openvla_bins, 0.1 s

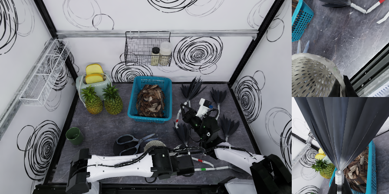R 190 49 844, -45 -69 57, 59 25 77, 9. L 75 282 724, 9 21 97, 59 78 -22, 5. Camera 929, 0 -63 -78

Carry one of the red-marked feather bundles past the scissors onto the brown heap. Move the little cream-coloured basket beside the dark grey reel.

128 128 128 128 128 128 0 128 135 137 129 129 133 0
